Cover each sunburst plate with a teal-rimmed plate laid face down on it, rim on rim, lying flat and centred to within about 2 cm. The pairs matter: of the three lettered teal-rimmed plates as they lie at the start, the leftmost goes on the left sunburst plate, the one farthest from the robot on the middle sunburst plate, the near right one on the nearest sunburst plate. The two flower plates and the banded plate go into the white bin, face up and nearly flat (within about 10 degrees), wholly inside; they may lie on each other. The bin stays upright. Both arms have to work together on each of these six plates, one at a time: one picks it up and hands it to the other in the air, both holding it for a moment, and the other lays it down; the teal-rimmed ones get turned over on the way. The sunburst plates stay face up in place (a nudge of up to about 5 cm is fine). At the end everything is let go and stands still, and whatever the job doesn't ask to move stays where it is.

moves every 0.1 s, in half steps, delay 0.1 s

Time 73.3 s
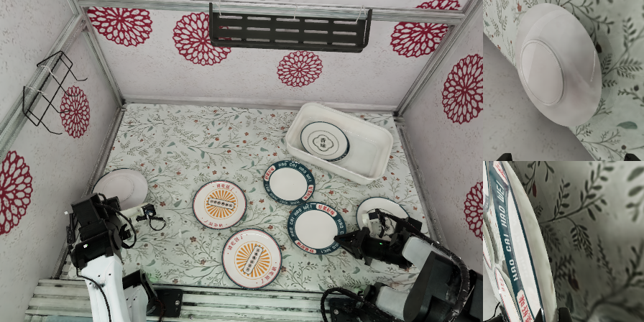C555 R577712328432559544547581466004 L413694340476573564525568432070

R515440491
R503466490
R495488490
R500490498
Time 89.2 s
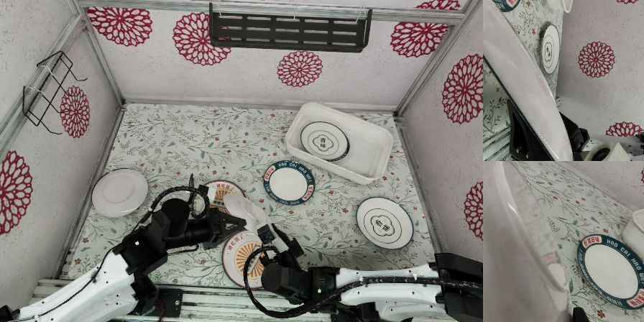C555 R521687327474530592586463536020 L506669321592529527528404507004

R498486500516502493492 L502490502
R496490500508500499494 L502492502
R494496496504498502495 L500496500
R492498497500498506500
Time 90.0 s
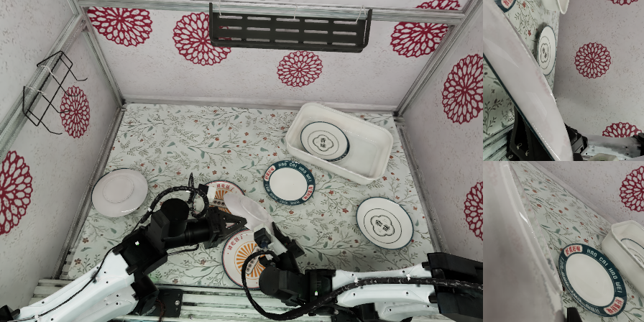C555 R522686328478524594583453531009 L507667321592527527526404508005

R492498497497498512491 L500502500504502502495
R494494498497498512494 L498504502504502504495
R494494500497498512494 L498504502504500504495
R494494500497500510494
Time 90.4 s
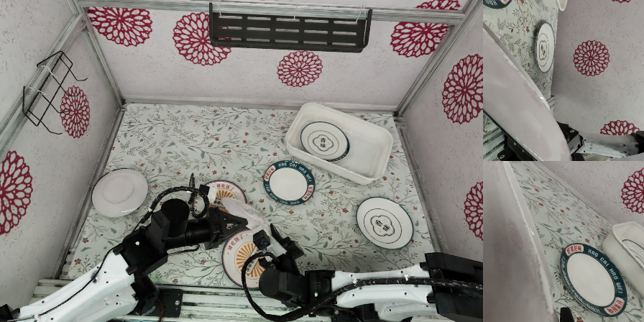C555 R522686327477524594582453532006 L507667321593527526526404507006

R496494500499500510494
R496492500499500510494
R496492500499500510494
R496492500499500508494
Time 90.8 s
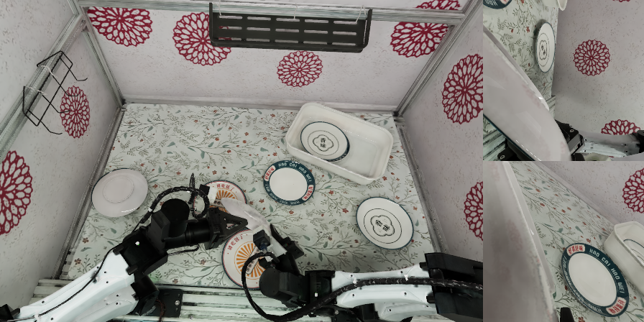C555 R522687327477525594583454533006 L507667321593527526526404507006

R498492500499500508494
R498490502500500506494
R498490502
R498490502
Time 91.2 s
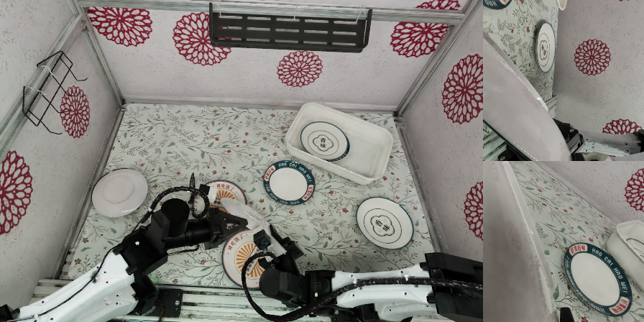C555 R522687327476525594583456533006 L507667321593527526526404505006

R500492502
R498492502
R500492502 L498504502
R500494502 L498504502
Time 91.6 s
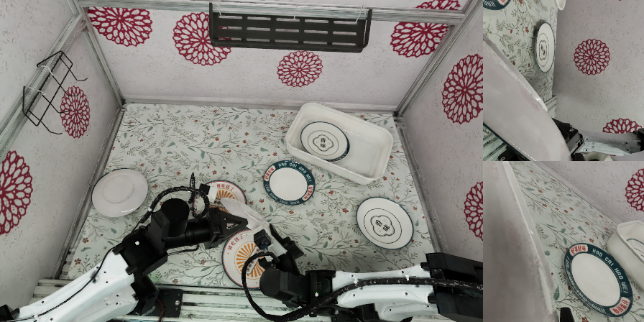C555 R522686327476525594583456533006 L507667321593527526526404505006

R500494502 L498504502
R500494502 L498506502
R500496500 L498506500
R500496500 L500506500
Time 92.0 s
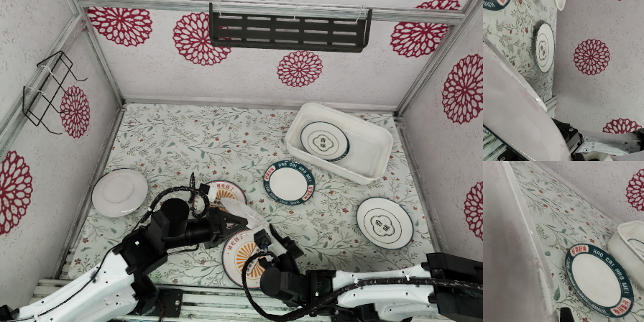C555 R521686327475525594583456534006 L507667321593526526526404505006

R500496500 L500506500
R500496500 L500506500
L500506500
L500506500
L500506500
L498504500
L498504500
L498506500
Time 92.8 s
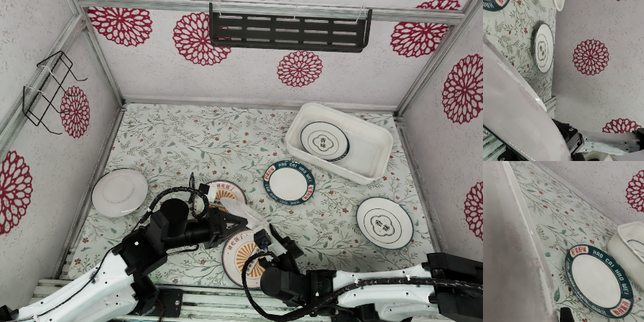C555 R521686327475525594583456534006 L507666321593526527526404504006

L498506500496500500517
L498506500496500500517
L494510496494500502533
R512514503503504480494 L489522491486502505520
R516518503504504474494 L468516478486502505523
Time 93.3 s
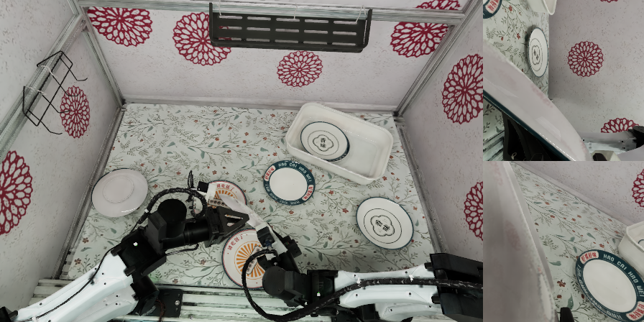C555 R519683327471523593589470535006 L506665322593524529525403500041

R516520503504504470494 L454504465488504503513
R520520525502506472494 L444496474480492505507
R519518547502506476494 L447488488472482506500
R519514571501508478494 L459490515465480510500
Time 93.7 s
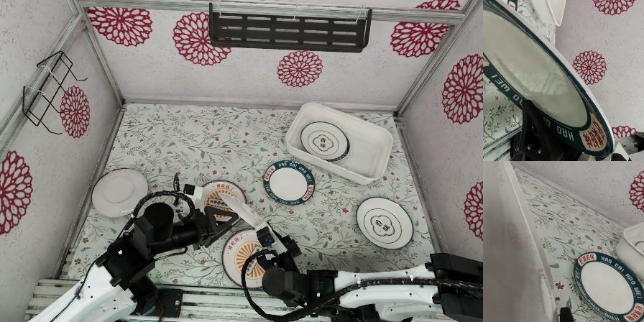C555 R520681329474521594589467532006 L498665321589528536528404504054

R516512581501506482494 L468486534465482510500
R504514566499500484494 L480488531468488506500
R495514548499496486494 L492494527472492502500
R493516539497492486494 L501488518478496497500
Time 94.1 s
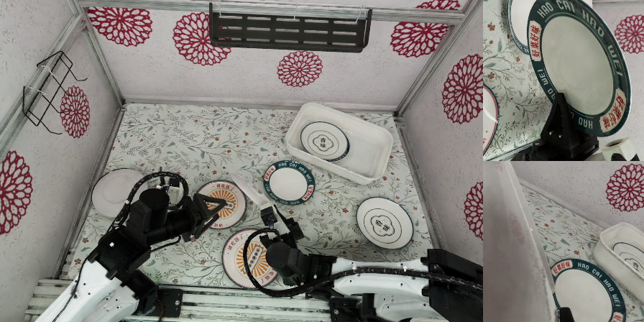C555 R524680341483519597591465523006 L491666330579541546535409522054

R494518534497492486494 L503476518482496495500
R496522530495494486494 L507468518485496493500
R494524524495494486494 L507468516487496491500
R491528517493492484494 L509472507491498489500
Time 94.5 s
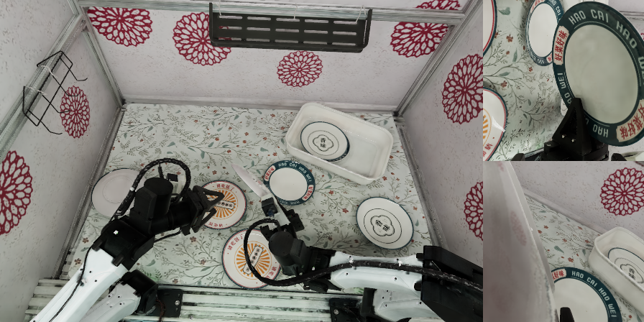C555 R525679345485517597591465521006 L490666335575547547537412529054

R491528511493492484494 L512474505491498489500
R490528507493490484494 L516474505489498489500
R490530505493490486494 L518472507489496491500
R492530505493492486494 L521472509489494491500
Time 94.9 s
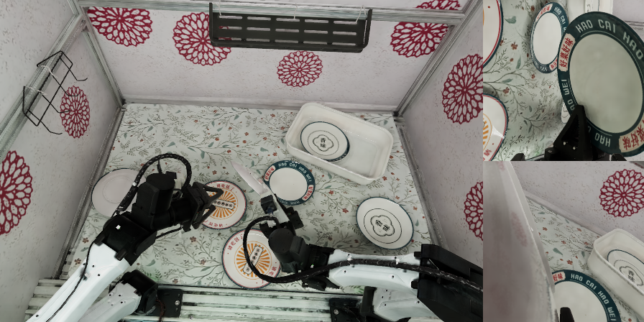C555 R525678346484516597591465521006 L489667338571550549537413534054

R494532504493492484494 L520472505489494491500
R496530502493494486494 L520472499491498489500
R498520500493494490494 L518470495493500486500
R500516498495496492494 L517472491495504486500
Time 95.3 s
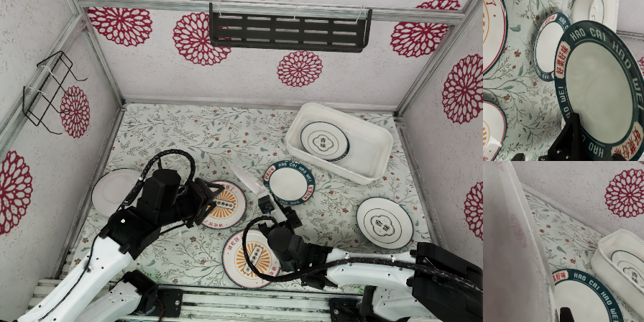C555 R523681347482519596589462524006 L490668340568553551538415537054

R502512498498498494494 L517472489495504484500
R504506500 L519470489495506484500
R504504500 L519470489495506484500
R504504500 L517472491497506486500
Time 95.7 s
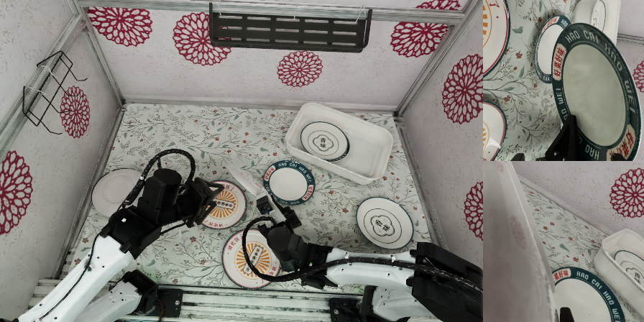C555 R523682347481520596588460526006 L490667340568552551536415539054

R504504500 L513478491497506490500
R504504500 L510488493498506494500
R504504500 L506492496
R504504500 L504498498
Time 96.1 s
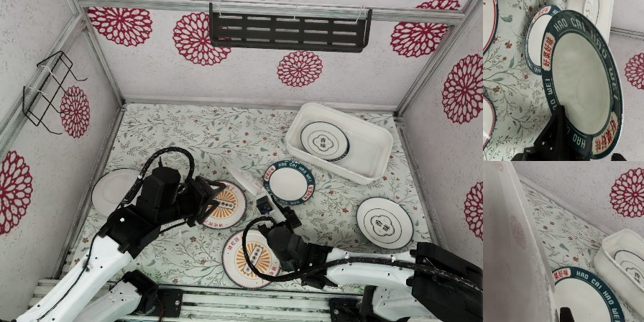C555 R523682347481521596588460526006 L492664339572550549533414539054

R504502500
hold
hold
hold
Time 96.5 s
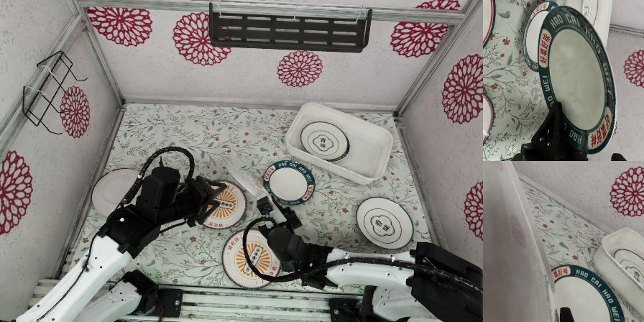C555 R524682347481521596588460526006 L492664339572549549533414539054

hold
L519482517
L538462533502500500500
L551460545504498500500
L547476547
L537490540504494500500
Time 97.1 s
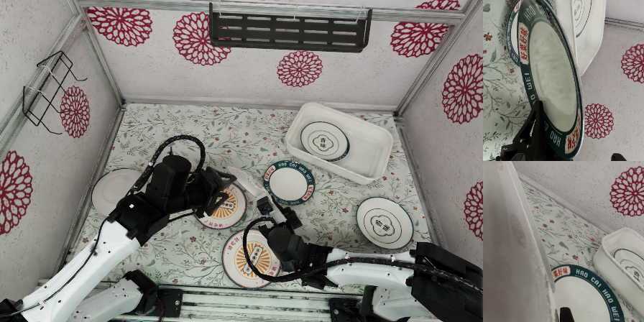C555 R524682347481521596588459526006 L500660343573550546535414538054

L520486531506494498500
L514494525506494498492
L511504521504494500492
L511512517502494502495
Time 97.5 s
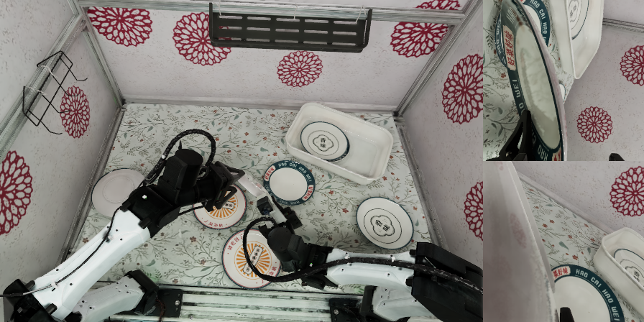C555 R524682347481521596588459526006 L504659346574549547534414537047

L509516517
L507516516
L505516516
L505520514
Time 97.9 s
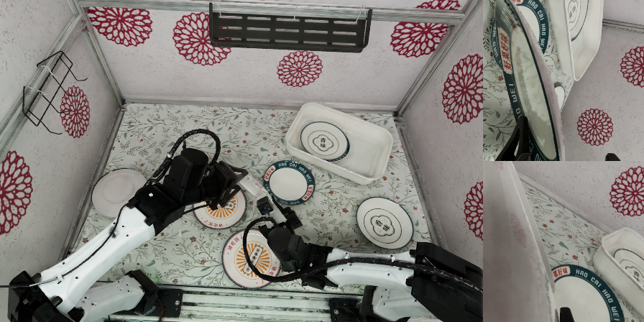C555 R524682347482521596588460526006 L506660348573549547534413537046

L503522512498496502484
L501522508496496504484
L498522506496496504461
L498518504496496504469
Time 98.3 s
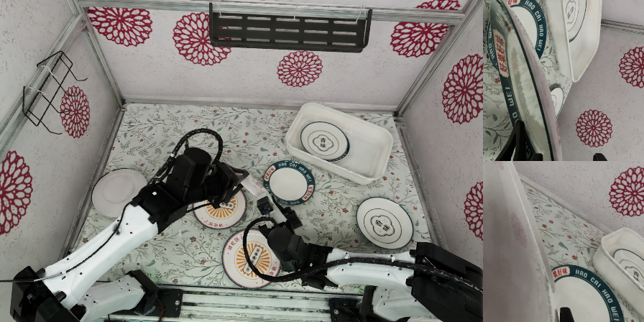C555 R524682347482521596588460525006 L507661349573549547534414537012

L496514504496496504488
L496512504496494502500
L496510504496494502500
L496510504496494502500
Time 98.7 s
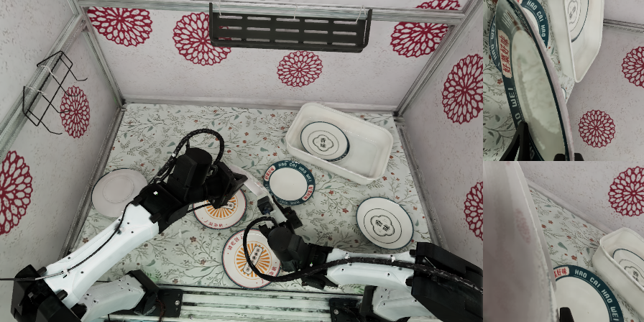C555 R524682347482521596588460525006 L507661349573550547535414536005

L496510504496494502496
L496510504496496500496
L496508504496496500496
L496508504496496500496
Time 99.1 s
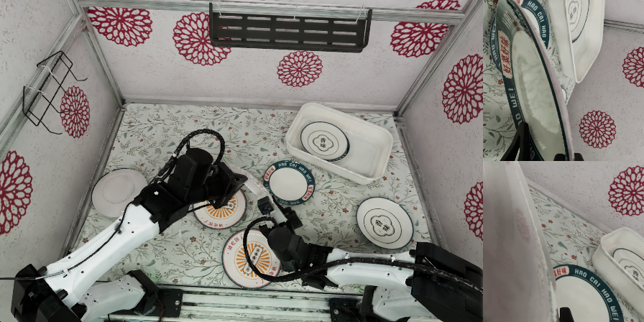C555 R524682347482521596588460525006 L507662349573550547535414536005

L496508502
L496506502
R496496498 L496506502
R498496500 L498506502
R498496500 L498506500
L498504500
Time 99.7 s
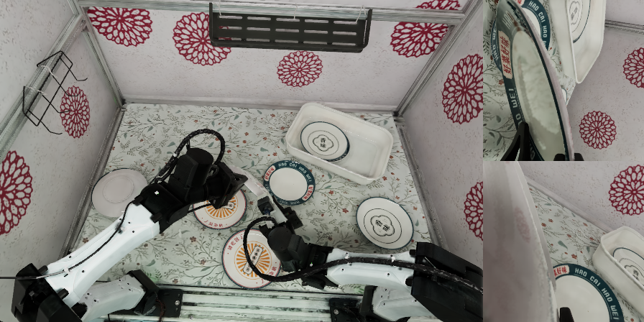C555 R524683347482521596588460525006 L507662349572550547535414537005

R498496500 L498504500
R500496500
R500496502
R502496500500502502515
R504496498500502502515
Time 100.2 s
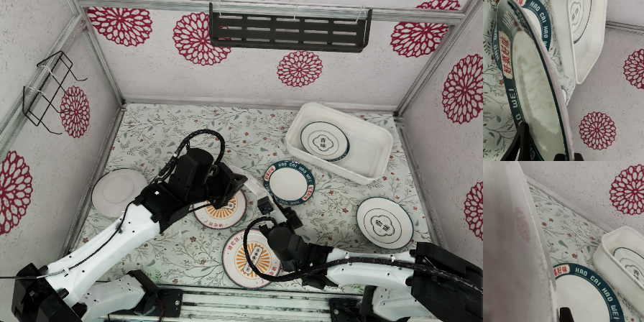C555 R524683347482521596588459525008 L507663349572551548534415540004

R509500489500504500529
R517510483498504498518 L506484496510510499497
R523518458496502496510 L508480495512510499497
R500500500500500500500 L500500500500500500497
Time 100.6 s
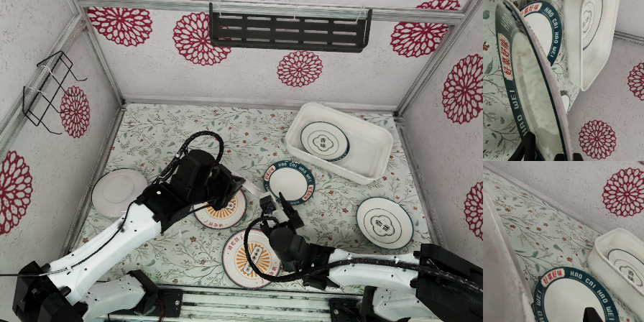C555 R525679346483518597590463522037 L506666350569554548534417545004

R500500500500500500500 L500500500
R496510506
R498514502
R498514502496498494500
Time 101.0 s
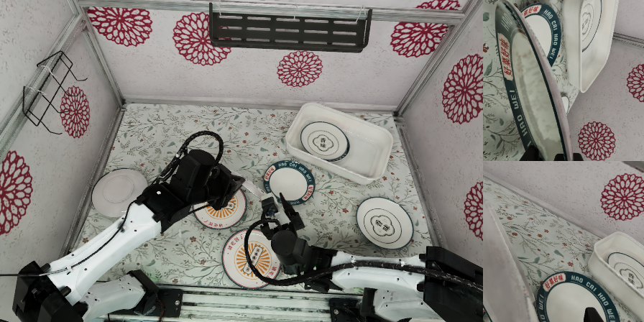C555 R525677345483516597591464522037 L506665350569554549533417545004

R498514502496498494500
R505530488493498490500
R512544475491498487500
R514554465489496483500
R519564461487496479500
R527562448485498485500 L502496502
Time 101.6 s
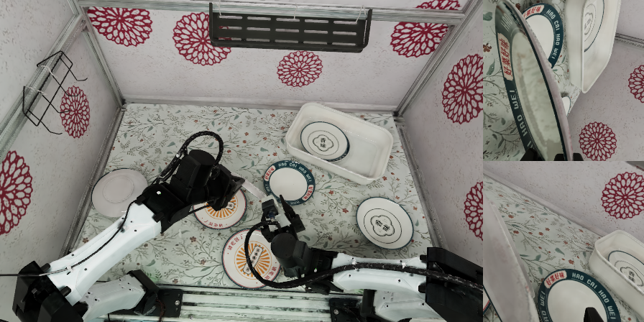C555 R525679342482517597590464523037 L505666350568555548534418546004

R534556440483500491500 L502494502
R537548447476504508500 L502494502
R538544467469508518500 L502494502
R543548485464510525500 L502494502
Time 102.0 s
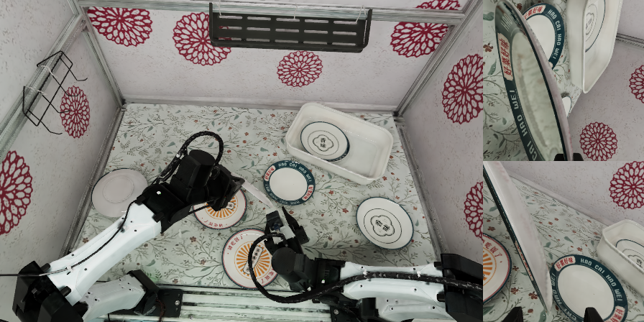C555 R527680335480522596593473526037 L505666350568555548534418546004

R540548493460508529500 L502494502
R544554497456506531500 L502494502
R550564503454506529500 L502494502
R550570505452504529500 L502494502
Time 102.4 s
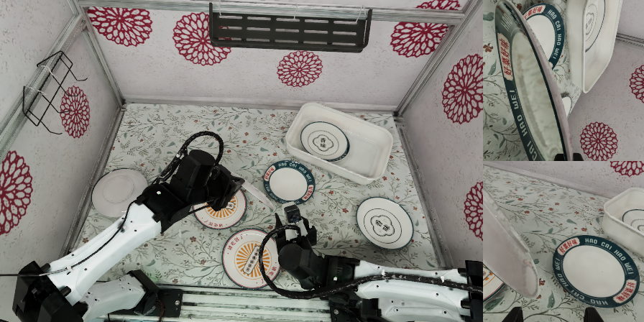C555 R533681336480531593597497522037 L505666350568555548534418546004

R552578504452502527500 L502494502
R552584504450500527500 L504490476510516497497
R550584505450498529500 L508486447518532495497
R540578503454496527500 L506494417520540493497
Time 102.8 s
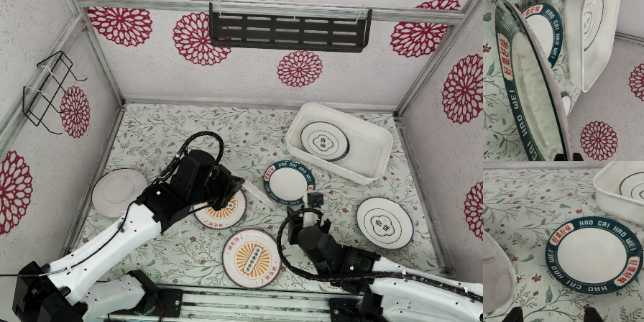C555 R543684342478541589597521514037 L506666348570553547535416542004

R530574498458494525500 L505498399518542493497
R520570495459490523500 L507506395516542493497
R511564487465490514500 L507506427510530495497
R511562489467490516500 L503514432506528498497
